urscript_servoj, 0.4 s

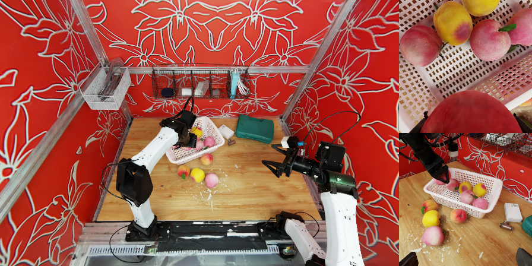R joints -14 46 60 -54 -59 -35, 212 -210 327, 60 74 -31, 78 -63 0, 88. L joints -27 101 94 -60 -9 -18, 378 138 184, 40 -5 -92, -11 -99 0, 73. Camera -132 74 869, 65 -1 -76, -1 -100 0
servoj([-0.2448, 0.8058, 1.0513, -0.9369, -1.0378, -0.6076]) # right
rq_move(28) # right
servoj([-0.4766, 1.7657, 1.6407, -1.0534, -0.1504, -0.3126]) # left
rq_move(68) # left

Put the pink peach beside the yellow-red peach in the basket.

servoj([-0.4184, 1.9803, 1.5395, -0.8194, -0.2905, -0.6626]) # left
rq_move(172) # left
